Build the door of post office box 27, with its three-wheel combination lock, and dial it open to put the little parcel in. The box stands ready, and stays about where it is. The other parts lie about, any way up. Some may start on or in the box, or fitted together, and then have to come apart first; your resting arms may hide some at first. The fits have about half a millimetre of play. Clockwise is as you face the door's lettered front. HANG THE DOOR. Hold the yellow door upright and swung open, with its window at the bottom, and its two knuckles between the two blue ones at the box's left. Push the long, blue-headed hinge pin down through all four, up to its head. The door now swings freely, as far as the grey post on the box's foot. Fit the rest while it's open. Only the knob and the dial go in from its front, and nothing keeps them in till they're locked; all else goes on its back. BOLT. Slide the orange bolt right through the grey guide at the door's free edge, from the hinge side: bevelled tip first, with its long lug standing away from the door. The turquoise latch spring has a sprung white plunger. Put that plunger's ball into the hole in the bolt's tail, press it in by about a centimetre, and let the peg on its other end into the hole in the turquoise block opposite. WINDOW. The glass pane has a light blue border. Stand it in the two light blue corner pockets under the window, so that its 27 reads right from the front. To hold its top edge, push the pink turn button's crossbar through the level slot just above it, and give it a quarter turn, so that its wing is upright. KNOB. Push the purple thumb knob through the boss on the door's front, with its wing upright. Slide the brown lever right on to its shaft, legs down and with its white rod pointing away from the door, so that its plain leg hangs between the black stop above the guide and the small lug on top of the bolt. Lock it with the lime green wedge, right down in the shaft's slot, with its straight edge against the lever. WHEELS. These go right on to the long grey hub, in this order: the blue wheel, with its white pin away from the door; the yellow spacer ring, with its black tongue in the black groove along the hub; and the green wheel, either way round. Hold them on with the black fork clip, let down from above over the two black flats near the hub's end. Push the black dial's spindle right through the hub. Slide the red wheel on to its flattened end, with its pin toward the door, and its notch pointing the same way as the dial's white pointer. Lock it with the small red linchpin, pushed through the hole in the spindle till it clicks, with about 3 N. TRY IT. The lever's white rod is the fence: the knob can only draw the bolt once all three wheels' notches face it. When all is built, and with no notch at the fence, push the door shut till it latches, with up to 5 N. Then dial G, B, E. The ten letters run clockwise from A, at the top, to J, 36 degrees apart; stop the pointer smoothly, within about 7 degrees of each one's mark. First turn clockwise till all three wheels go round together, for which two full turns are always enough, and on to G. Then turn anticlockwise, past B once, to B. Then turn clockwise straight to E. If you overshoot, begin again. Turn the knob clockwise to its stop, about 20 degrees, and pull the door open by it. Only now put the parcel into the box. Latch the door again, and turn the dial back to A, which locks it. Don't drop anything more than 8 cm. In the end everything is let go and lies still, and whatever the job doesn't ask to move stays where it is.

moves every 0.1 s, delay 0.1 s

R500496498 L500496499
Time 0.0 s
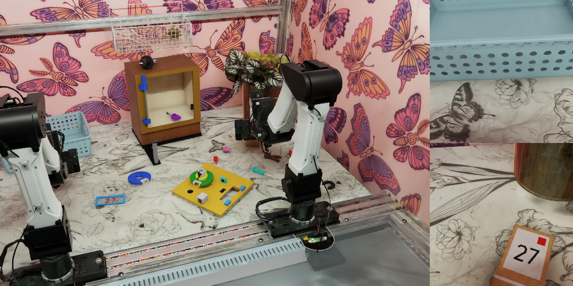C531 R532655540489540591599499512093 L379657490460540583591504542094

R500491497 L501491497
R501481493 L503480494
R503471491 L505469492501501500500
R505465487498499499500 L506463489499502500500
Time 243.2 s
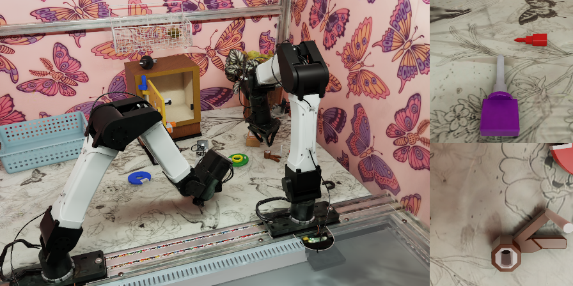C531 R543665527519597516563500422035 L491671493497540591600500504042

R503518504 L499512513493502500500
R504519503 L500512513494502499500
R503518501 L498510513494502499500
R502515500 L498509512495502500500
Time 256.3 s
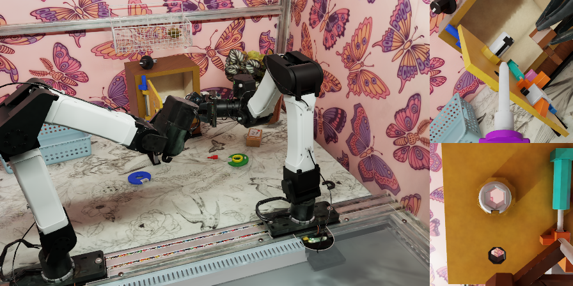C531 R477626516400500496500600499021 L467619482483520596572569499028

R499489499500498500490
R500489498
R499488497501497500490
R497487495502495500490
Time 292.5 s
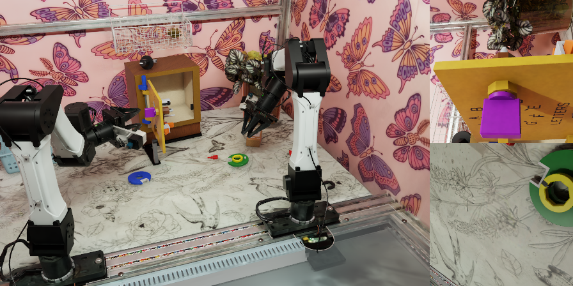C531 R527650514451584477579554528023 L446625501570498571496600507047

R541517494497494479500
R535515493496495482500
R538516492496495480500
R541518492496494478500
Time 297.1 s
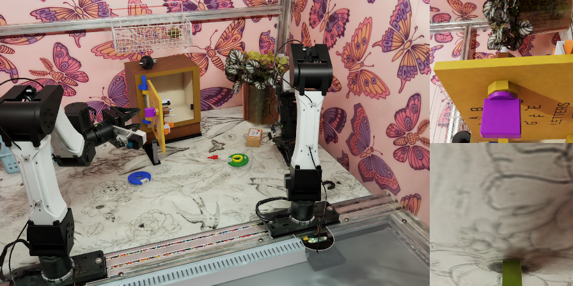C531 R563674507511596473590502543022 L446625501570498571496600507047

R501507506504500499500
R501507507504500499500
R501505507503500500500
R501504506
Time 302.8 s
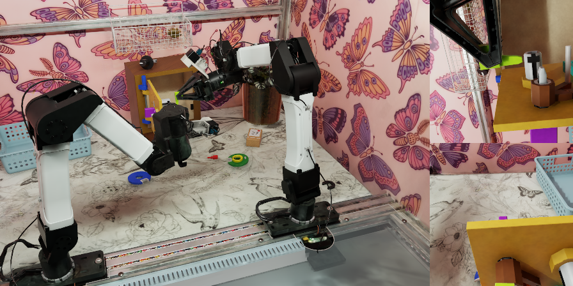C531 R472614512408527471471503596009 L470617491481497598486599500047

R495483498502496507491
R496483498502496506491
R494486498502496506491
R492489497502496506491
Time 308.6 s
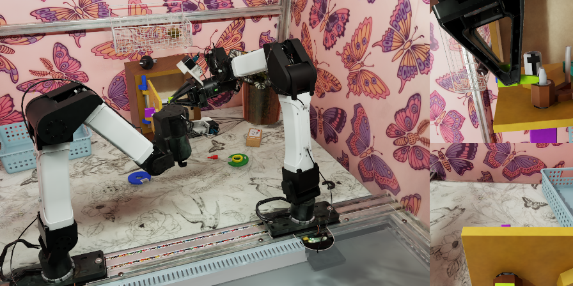C531 R468618511408522467466500594009 L470617491481497598486599500047

R499506502
R499506503
R499506503
R499506503
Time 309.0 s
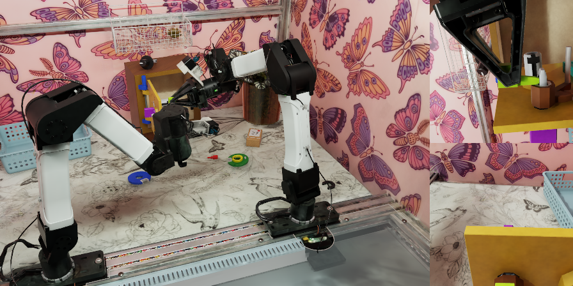C531 R468618511408521466465499594009 L470617491481497598486599500047

R499506503
R499506503
R499506503
R500505503500501497491
R500505503500501497491
R500505503500502497491
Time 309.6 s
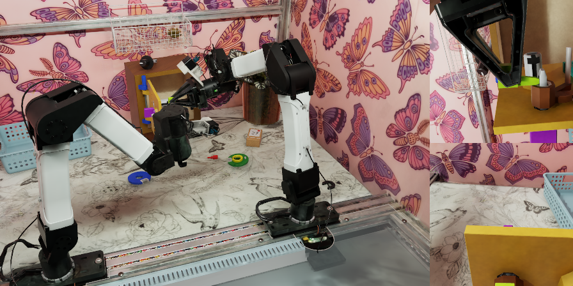C531 R467618511408520466465498593009 L470617491481497598486599500047

R500504502500502497491
R500504502500502497491
R500504502500502497491
R500500500500500500491
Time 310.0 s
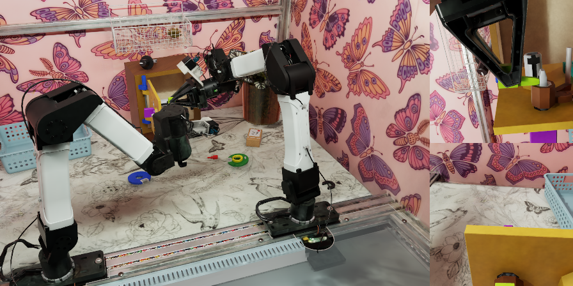C531 R467618511408520465464498593009 L470617491481497598486599500047

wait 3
R500499500
R500498501
R500497501
R499496502
R499496502
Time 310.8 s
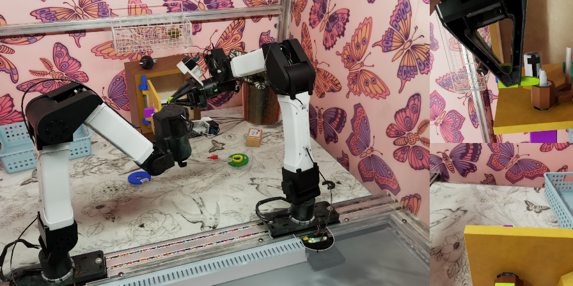C531 R467618511408521465464499593009 L470617491481497598486599500047

R499496501
R500497501
R500497501
R500497501
R500496501
R500497501
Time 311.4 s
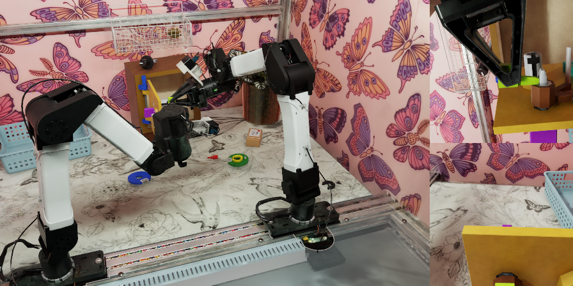C531 R467618511409521465465500593009 L470617491481497598486599500047

R500497500
R500497500
R500494498
R500491496501498503491
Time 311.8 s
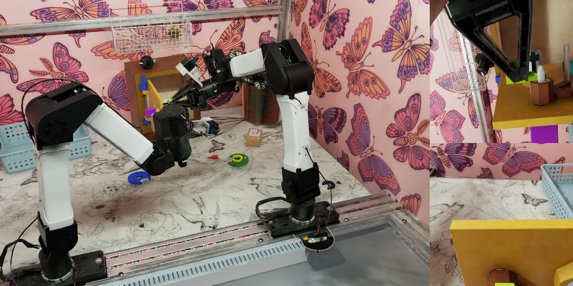C531 R467620512409523467466501594009 L470617491481497598486599500047

R500490496501498503491
R500490496501498503491
R500490496501498503491
R500491496501498503491
R500491497501498503491
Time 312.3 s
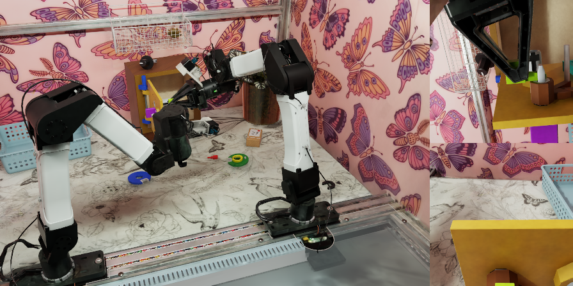C531 R467620512409523467466500594009 L470617491481497598486599500047

R500493497
R500494498
R500496498
R500497499
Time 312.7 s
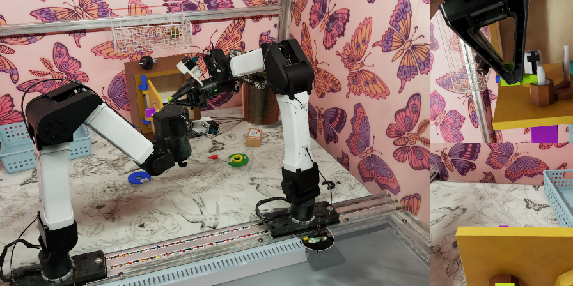C531 R467619512409521465465500594009 L470617491481497598486599500047

R500497499
hold
hold
hold
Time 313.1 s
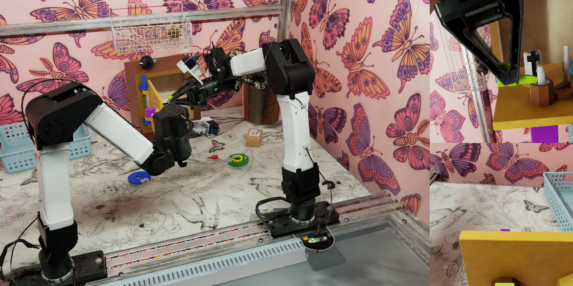C531 R467618511409521465464499593009 L470617491481497598486599500047

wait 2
R500502501
R500503501
R500505502
R499507502
R499510501
R499513501499500499491
R500514501
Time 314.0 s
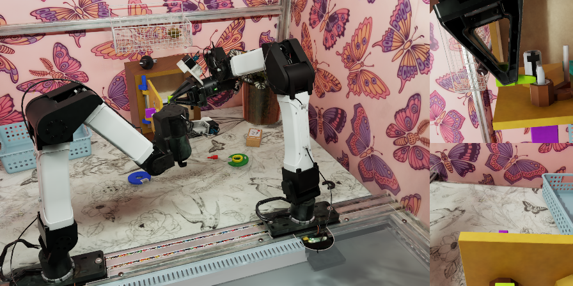C531 R467618512408520466464497593009 L470617491481497598486599500047

R500518500498500498491
R500521500497500497491
R500521500497500497491
R500522500496500497491
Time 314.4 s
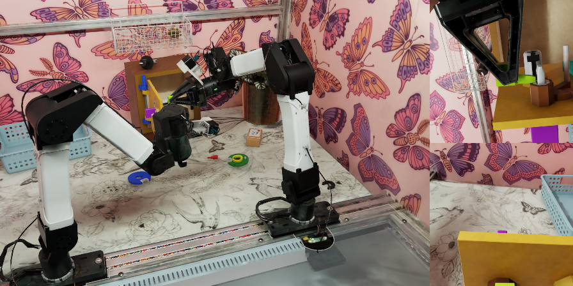C531 R467618512408520466464495593009 L470617491481497598486599500047

R500524500496499496491
R500524500496500496491
R500523501495500496491
R500521501495500496491
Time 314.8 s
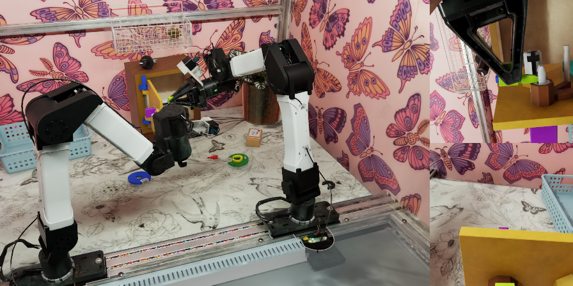C531 R467619512408521466464494593009 L470617491481497598486599500048

R500521501495500496491
R500521501494500496491
R500521501494500496491
R500519501495501496491
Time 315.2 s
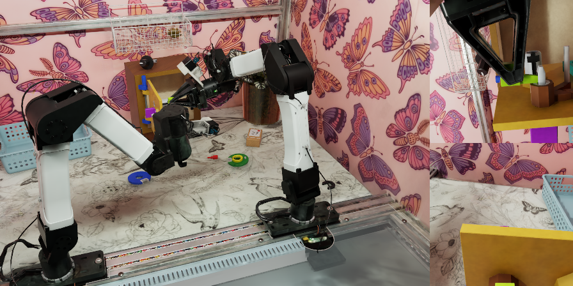C531 R467620512409521465463495593009 L470617491481497598486599500048

R500512500497501497491
R501505500
R500503501
R500503501
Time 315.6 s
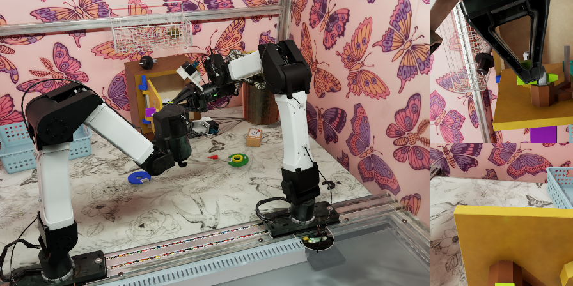C531 R467623512409521464463498593009 L470617491481497598486599500048

R500503501
R500503501
R500503501
R500503501
R500503501
R500503501
R500503500
R500502500
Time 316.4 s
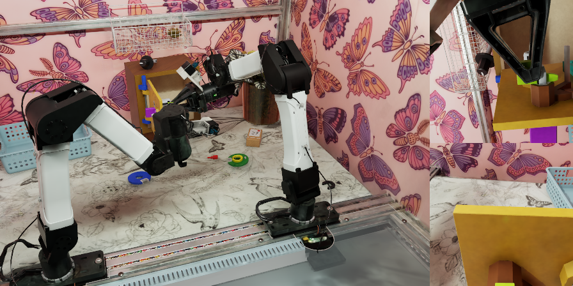C531 R467623512409521464463498593009 L470617491481497598486599500048

hold
R501496498500499501491 L498501501499501500537
R501489497501498503491 L495502502498501500537
R500489497501498504521 L491504502495502499521
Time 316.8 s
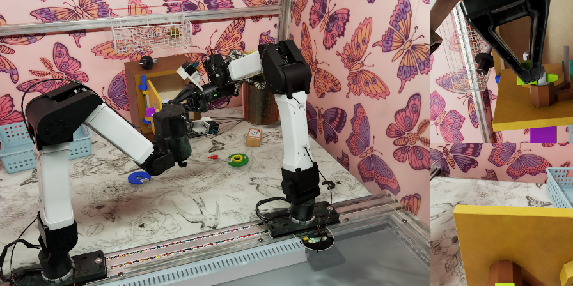C531 R467623512409521464463498593009 L470617491481498598485599500074

R500490498501498503521 L488506501493503498500
R500490498501498503517 L481511501489504498500
R500487497502498504500 L477519501485505498500
R500487498502498505500 L474529501480507499500
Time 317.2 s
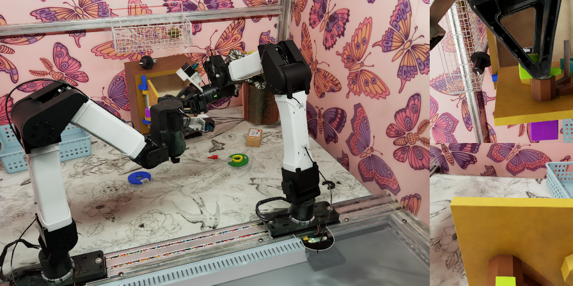C531 R467624512409523465464500593029 L465616491484504599489599494085

R501487499502498505500 L474535500476508499500
R503489500502498504500 L473541499473509499500
R505490502501498504500 L474544497471509499500
R510491505501499503500 L475545496469510499500
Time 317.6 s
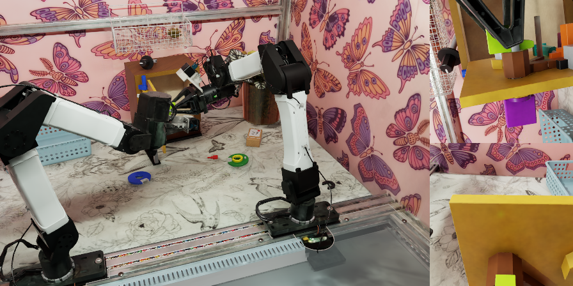C531 R468625512409523465464501593029 L456621493490524597491596475085

R514491508501499503500 L477543496469510498500
R516488508502499503500 L480538496469511496500
R515487507502498504500 L483532496470511495500
R512487503501497505500 L486530495471511494500
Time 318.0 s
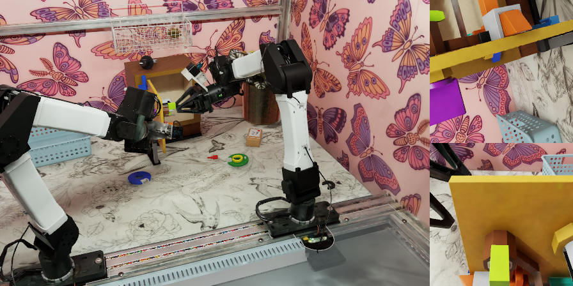C531 R473625515409525467466500594029 L446632494496551586490586449085

R509487502500497505500 L488530494471511494500
R505487500500497505500 L490531494470512495500
R503486499500497506500 L492535495469512495500
R501485499500497506500 L494537495469513496500
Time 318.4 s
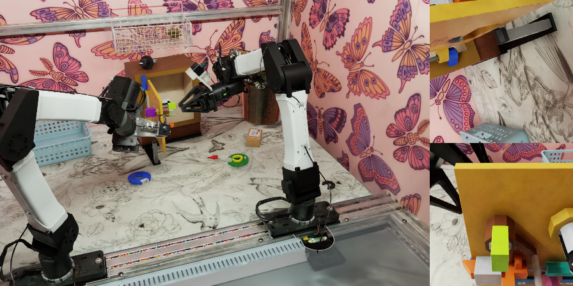C531 R475625515409526467466500594029 L441637495503568574491574433085

R500485500500498506500 L495536493469513495500
R499485501500498507500 L496534492469513495500
R499485502500498507500 L497532492469512494500
R499486502501498506500 L498531492469512494500
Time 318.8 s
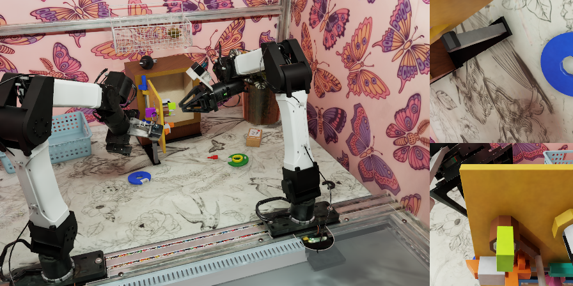C531 R475624515409525466465500594029 L437646497511586550487551415085

R499490501500499505500 L499532491468512494500
R500495499 L500531490468512494500
L502531488468511494500
L502523484475509494500
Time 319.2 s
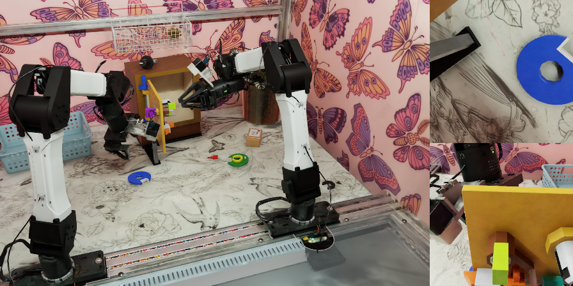C531 R475621515409521465463498593029 L436653501518595526481529406085

R500502499 L503521483476508494500
R500503499 L503518483477507495500
R500502499 L503517488478506495500
L501516486481505496500
